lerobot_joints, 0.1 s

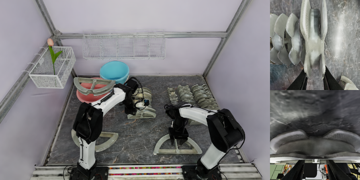R joints 26 99 57 -72 -13 25, 148 -189 38, -47 2 -88, -4 -100 0, 50. L joints -32 112 92 -59 11 56, 335 62 93, 4 -26 -96, -100 -4 -3, 33. Camera -122 62 864, 64 -1 -77, -1 -100 0
{"right_j1.pos": 26.1, "right_j2.pos": 99.2, "right_j3.pos": 56.7, "right_j4.pos": -72.4, "right_j5.pos": -12.6, "right_j6.pos": 25.3, "right_grip.pos": 54, "left_j1.pos": -31.9, "left_j2.pos": 112.0, "left_j3.pos": 91.8, "left_j4.pos": -59.4, "left_j5.pos": 11.2, "left_j6.pos": 56.1, "left_grip.pos": 36}

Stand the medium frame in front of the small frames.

{"right_j1.pos": 26.4, "right_j2.pos": 98.3, "right_j3.pos": 54.7, "right_j4.pos": -70.1, "right_j5.pos": -12.7, "right_j6.pos": 25.4, "right_grip.pos": 54, "left_j1.pos": -32.0, "left_j2.pos": 113.8, "left_j3.pos": 90.4, "left_j4.pos": -58.1, "left_j5.pos": 11.3, "left_j6.pos": 56.6, "left_grip.pos": 0}
